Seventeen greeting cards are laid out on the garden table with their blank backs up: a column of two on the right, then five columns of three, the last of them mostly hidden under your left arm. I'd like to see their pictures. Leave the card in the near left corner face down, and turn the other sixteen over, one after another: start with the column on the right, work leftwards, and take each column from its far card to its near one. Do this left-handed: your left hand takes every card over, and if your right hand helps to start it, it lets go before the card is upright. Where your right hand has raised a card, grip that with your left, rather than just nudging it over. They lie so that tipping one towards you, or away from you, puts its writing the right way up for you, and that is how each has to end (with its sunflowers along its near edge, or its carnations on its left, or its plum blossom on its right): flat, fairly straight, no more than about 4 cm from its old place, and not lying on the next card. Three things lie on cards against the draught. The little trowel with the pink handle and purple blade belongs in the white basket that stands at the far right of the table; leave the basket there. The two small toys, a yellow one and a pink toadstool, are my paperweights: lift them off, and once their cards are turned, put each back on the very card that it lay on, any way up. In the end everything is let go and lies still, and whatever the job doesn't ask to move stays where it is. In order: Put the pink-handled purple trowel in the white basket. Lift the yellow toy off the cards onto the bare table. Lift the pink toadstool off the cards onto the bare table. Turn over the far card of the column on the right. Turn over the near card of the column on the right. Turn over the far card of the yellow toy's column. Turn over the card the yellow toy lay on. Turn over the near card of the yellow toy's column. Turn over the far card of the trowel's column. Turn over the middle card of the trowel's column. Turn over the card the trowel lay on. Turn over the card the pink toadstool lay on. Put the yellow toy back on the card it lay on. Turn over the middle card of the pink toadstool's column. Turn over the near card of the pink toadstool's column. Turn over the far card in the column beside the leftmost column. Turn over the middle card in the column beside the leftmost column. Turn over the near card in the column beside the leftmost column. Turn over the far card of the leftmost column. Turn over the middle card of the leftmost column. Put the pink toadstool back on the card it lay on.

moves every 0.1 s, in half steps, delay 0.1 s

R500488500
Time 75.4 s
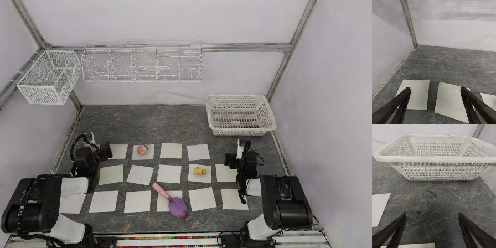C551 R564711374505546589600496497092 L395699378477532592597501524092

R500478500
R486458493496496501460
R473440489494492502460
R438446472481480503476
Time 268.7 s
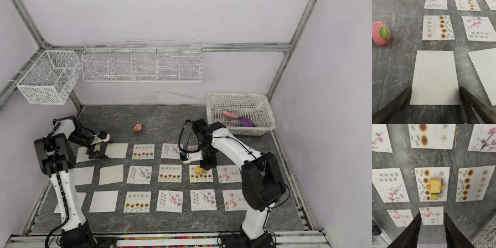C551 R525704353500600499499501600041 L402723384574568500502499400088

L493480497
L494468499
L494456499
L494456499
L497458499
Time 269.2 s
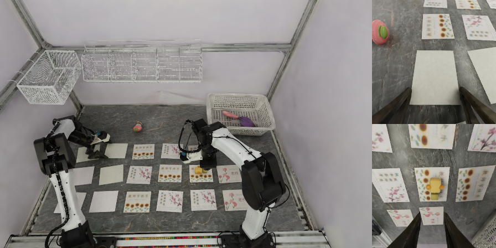C551 R525704353500600499499501600041 L402723384572569500501498400088

L500458500
L501458502
L499458503
L501458502
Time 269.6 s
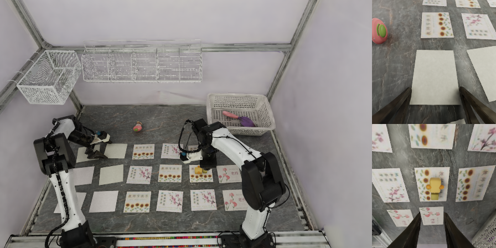C551 R525704353500600499499501600041 L401722384571570498501497400088

L502460503
L502468503
L502480503
L502492503
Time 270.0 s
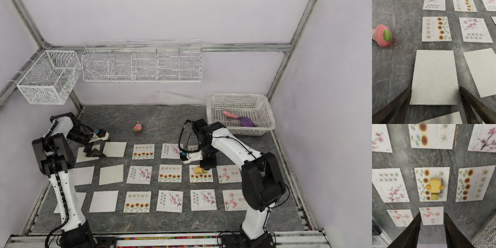C551 R525704353500600499499501600041 L401718384571571499501498400088

L504500502
L504502502
L502502503
hold
hold
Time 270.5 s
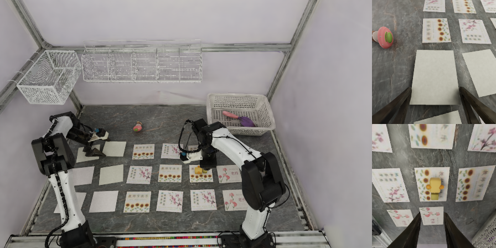C551 R525704353500600499499501600041 L401717384571571499501498400088

hold
hold
L500504500
L500504500
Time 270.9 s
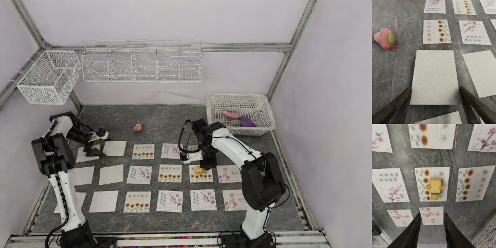C551 R525704353500600499499501600041 L401717384572570500501499400088

L500504500
L503496501486486497500
L506490501475472495500
L512470499447446490500
L517452500423426487500
L522434497401408482500
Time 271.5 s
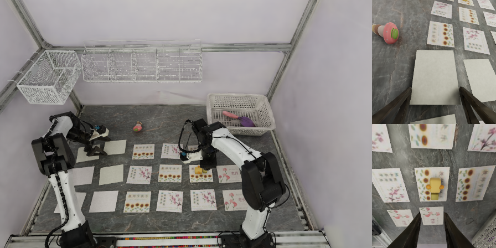C551 R525704353500600499499501600041 L402716384573568501516484403088

L527420496388398481500
L528412498380392480500
L530410499375392476500
L532418498371394474500
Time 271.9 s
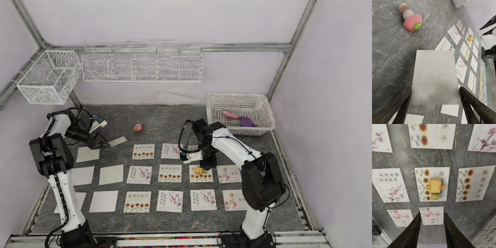C551 R525704353500600499499501600041 L405706384578562504555434450088

L532428498367396472500
L533444499364398471500
L533458499362400471500
L534474496359404467500
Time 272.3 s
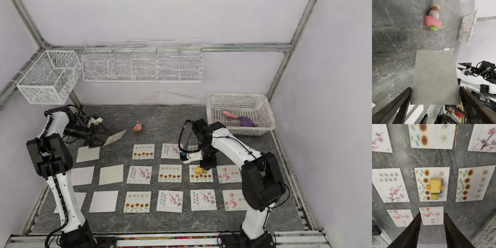C551 R525704353500600499499501600041 L408699384583556507554418518088

L530486499359408467500
L528496503359410467500
L528502505359414467500
L523506506379426471500
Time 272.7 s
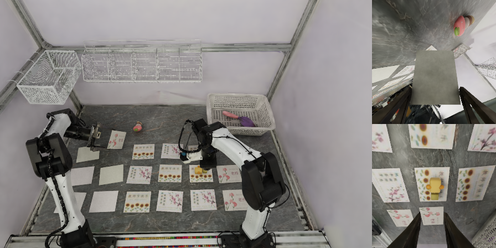C551 R525704353500600499499501600041 L413697382588547509518450585088

L520508508396438474500
R481502501499500506540 L513514508431458484500
R464502500498500508540 L507518507460476491500
R416504501497498521533 L506520505483488497500
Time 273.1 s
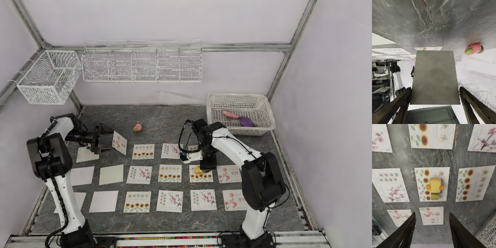C551 R525704353500600499499501600069 L416700382590542513487497599088

R374504503497496531512 L505520504493496500500
R338510504495494539506 L504518502
R323512502493496543500 L503516501
R315510502493496546500 L503514498
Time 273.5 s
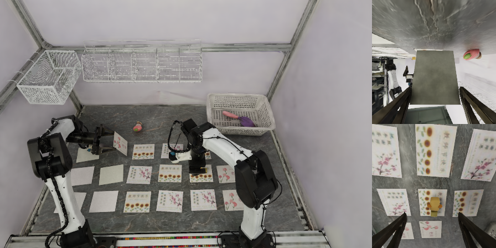C551 R508704353488599499494501600091 L416702383590542514484501599088

R312508504492498549500 L503514498
R312506504493498551500 L505514497496500501504
R312506504492498552500 L505514497
R309504504492498552500 L504512495
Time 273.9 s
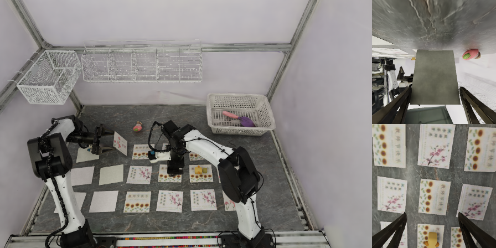C551 R482706352468595495490502600091 L416702383590542515484500599090

R305502504493496553500 L505510497
R304502503493496553500 L499506496
R305500502493494553500 L492500496
R308500502492494552500 L479492495
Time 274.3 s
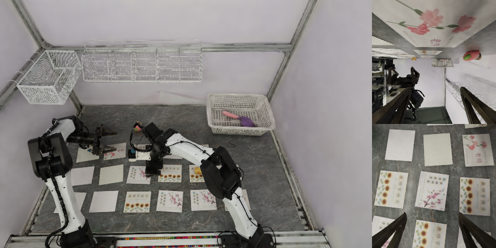C551 R451708353446584492487502599091 L416702383590542514484501599091

R313500501492494552500 L470486491
R343512500493496546500 L468484492
R372522497493496539500 L466492492
R416526497495496528500 L474504491
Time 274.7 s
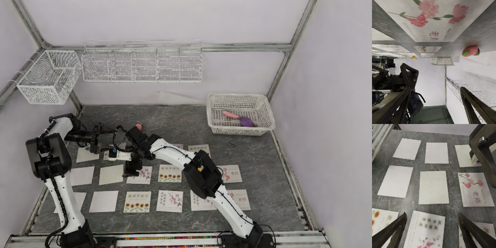C551 R429711353432573489485501599091 L414698383590542515484500599091

R442522500497498521500 L483512490494502502500
R464520500498498516500 L489516491494502502500
R471520500499498513500 L488518493494502502500
R478526496498496508500 L487518495494500502500
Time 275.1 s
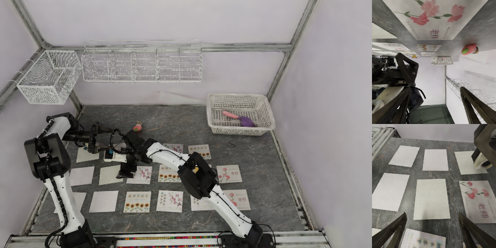C551 R423714354427568488485501599091 L413697383590541515484500599091

R481534493497496507500 L487518495494500502500
R484530491498496504500 L488514496
R486524493499496506500 L491508497
R487520492498498504500 L496502498
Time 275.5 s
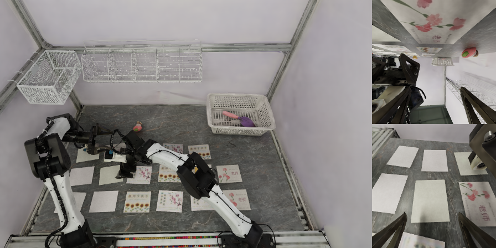C551 R422715354427567488485500599091 L412699382590542514484502599091

R487522492498498504500
R487522492
R487520492498496504500
R489520491
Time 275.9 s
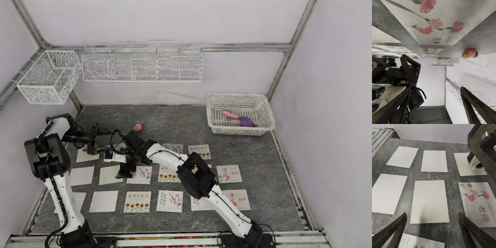C551 R421716355426566489485500599091 L411700382590542513484502599091

R492516491
R496506493
R497496499
R500496500
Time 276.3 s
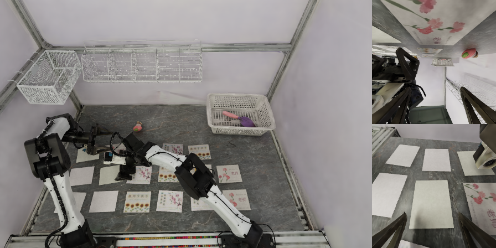C551 R420719353426566487483501599091 L411700382590542513484502599091

R501496502
R501496502
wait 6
R504506499
R506514498
R506516498
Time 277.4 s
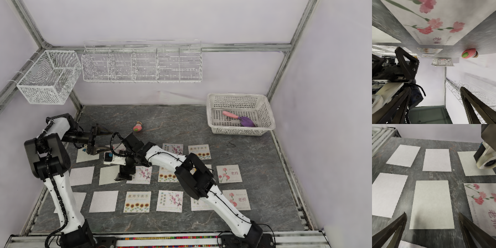C551 R420720353426566486483502598091 L411700382590542513484502599091

R499506503
R495494506503502505500
R496494505
R498496504
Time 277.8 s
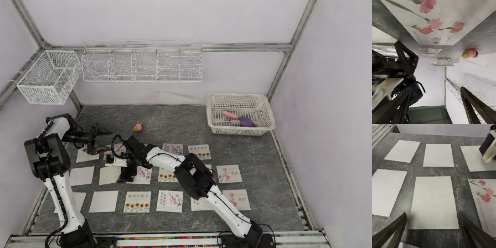C551 R421723352426566486483502599091 L411700382590542513484502599091

R498494504
R499492503
R499492503
R499494503
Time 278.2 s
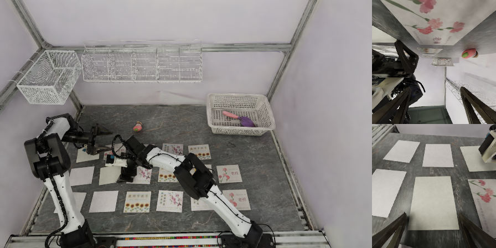C551 R421723352426565486483502599091 L411700382590542513484502599091

R499494503
R501494502
R501494502
R501494502
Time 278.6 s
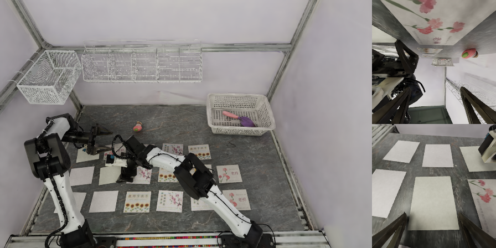C551 R421723353425565486483501599091 L411700382590542513484502599091

R501494502
R501494502
R501494502
R501494502
R499492503
R498492504
R498492504
R498492504
R498492504
R498492504
R498492504
R498492504
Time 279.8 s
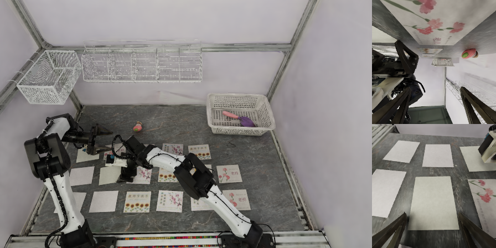C551 R421723352426565486483502599091 L411700382590542513484502599091

R496494505
R496494505
R496496505
hold
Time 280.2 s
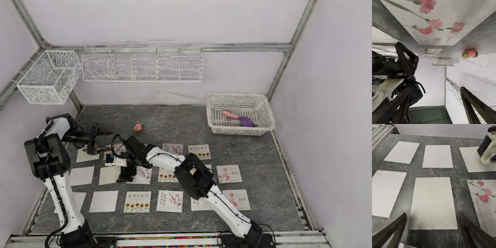C551 R421722353426566486483502599091 L411700382590542513484502599091

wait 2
R500502500
R500504500
R500504500
R502508499
R502510499
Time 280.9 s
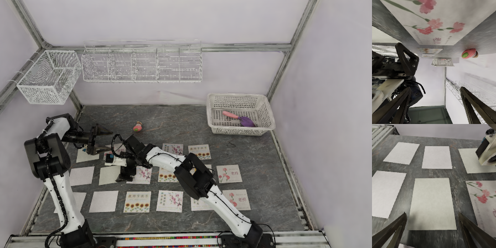C551 R420721353425565487484501599091 L411700382590542513484502599091

R503510498
R502512496
R504514495
R505518497
R505522497
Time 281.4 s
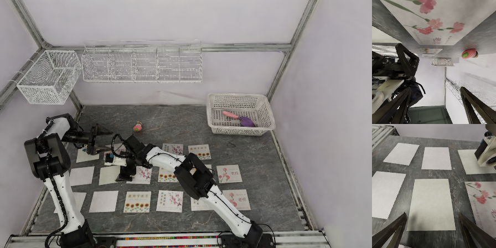C551 R420721353425565487484500599091 L411700382590542513484502599091

R505524497
R507526496
R508526494
R507526493
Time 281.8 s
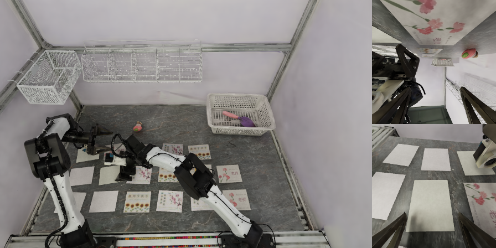C551 R420721354424564488484499599091 L411700382590542513484502599091

R507528493
R507526493
R507524496
R505518497
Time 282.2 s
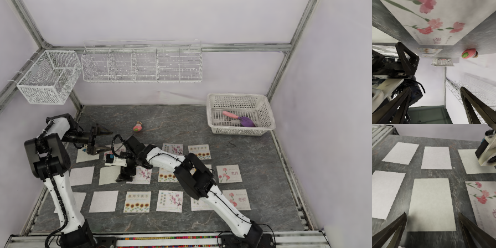C551 R420722353425565487484500599091 L411700382590542513484502599091

R503512498
R502512499
R501510497
R502508499
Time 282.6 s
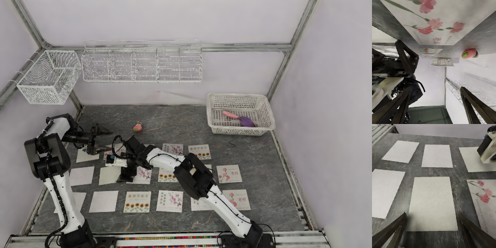C551 R421723353425565487484501599091 L411700382590542513484502599091

R502508499
R502508499
R501508497
R502508499
R502508499
R502506499
R499506498
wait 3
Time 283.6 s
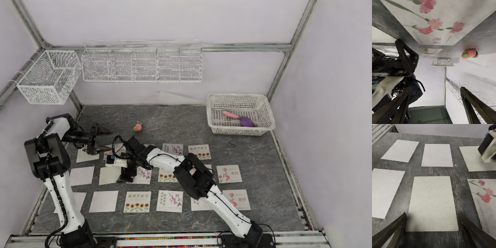C551 R421723353425565487484501599091 L411700382590542513484502599091

R502504499499500498494
R502504499499500498494
R502492499
R502482499
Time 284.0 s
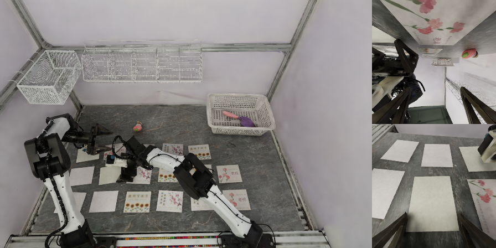C551 R420723353425565487484500599088 L411700382590542513484502599091

R502454499
R500426500
R503400501
R507378503
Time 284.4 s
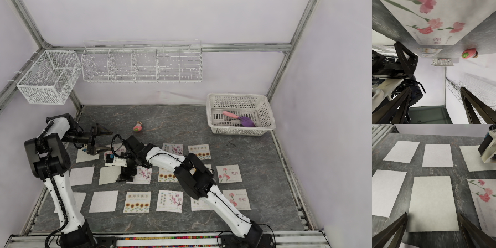C551 R421721353426566486484503599088 L411700382590542513484502599091

R538382503502496506500
R564378502505494511500
R606390503504492517500
R635408510505488521500
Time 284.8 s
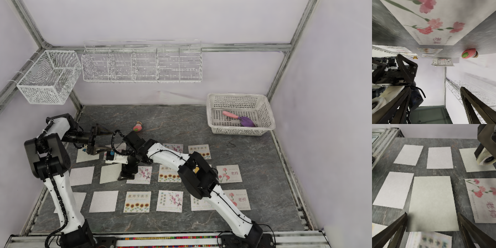C551 R427714351429568484483506598088 L411700382590542513484502599091

R646426512506486527500 L505490497517506503481
R643436512509482530500 L509480492532514508481
R639440502511480531500 L521484481571528515489
R634436498512478533500 L531492474602542522500
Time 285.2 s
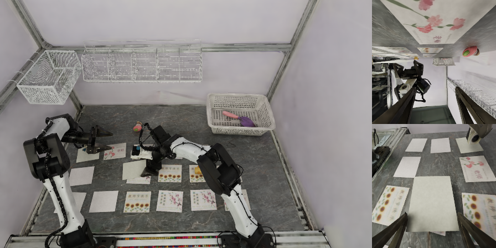C551 R453712354427565481483510598088 L412698380590542514487495599073

R629436495511476531500 L539502469631554529500
R625440492510476529500 L544508475652562535500
R596446485509478523500 L544508480664566539500
R571454473506480520500 L544504482671568539500
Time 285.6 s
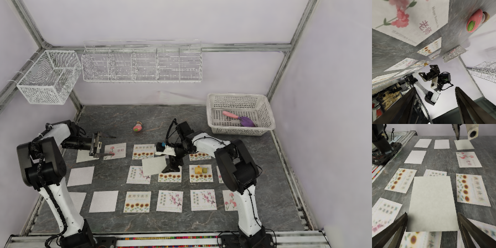C551 R476710358422559479478506597088 L418698372588544517512444582072

R536454471505484518500 L543500488675568541500
R510452469506486515500 L544498490677568540500
R500452476505490514500 L545498489678568541500
R499452481503494512500 L545496489679566540500
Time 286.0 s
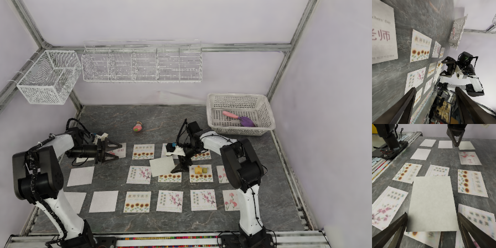C551 R483710357421557476473504596088 L426699365587543522541410513072

R499452484502494511500 L545496489681566542500
R499452484502496511500 L547494490682564541500
R498458487502496511500 L548492492683562542500
R499472491502498506500 L548492492683560542500
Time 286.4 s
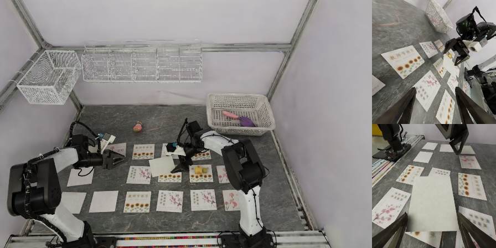C551 R482706356420555475471502596088 L434700358588539527547439436072

R501492494 L549490491686558543500
R501506497 L550488492688556542500
R502508499 L551486490687554540500
R501506502 L551484490688550539500
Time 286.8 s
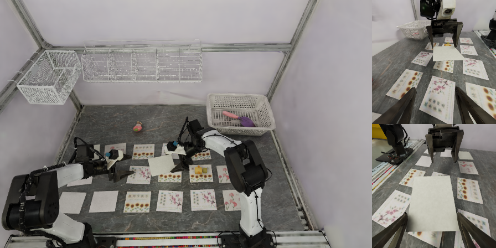C551 R482703355419553475470501596088 L442701352590532530527514405072

R500506500 L551482490689546536500
R500506500 L553480488689544536500
R501506502 L558476500667536529500
R499506503 L563480511642528524500
